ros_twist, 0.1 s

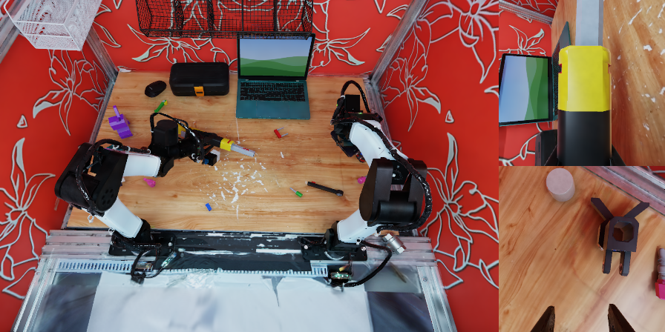R 334 -370 95, 29 -35 -89, -84 -54 -6, 44. L 350 102 86, 55 -74 -39, -46 13 -88, 33. Camera -154 -33 869, 46 0 -89, 2 -100 1

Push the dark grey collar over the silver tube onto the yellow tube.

right_twist: {linear: {x: -0.003, y: -0.026, z: -0.004}, angular: {x: -0.01, y: -0.02, z: -0.18}}
right_gripper: {position: 0.044}
left_twist: {linear: {x: 0.003, y: -0.002, z: -0.004}, angular: {x: 0.00, y: 0.00, z: 0.00}}
left_gripper: {position: 0.021}
